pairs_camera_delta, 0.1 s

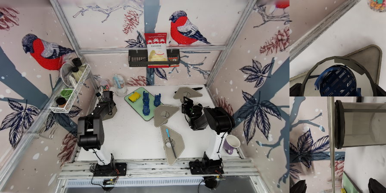R 328 42 983, -18 -66 73, 4 73 68, 77. L -326 80 946, -47 9 88, 72 -53 45, 88. Camera 880, -2 -65 -76

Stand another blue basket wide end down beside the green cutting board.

R: position x=+0 y=+0 z=+0 rotation rx=-0.1 ry=+0.0 rz=-0.1 grip=-1 | L: position x=+26 y=-7 z=-55 rotation rx=+0.7 ry=+2.5 rz=+2.8 grip=+1
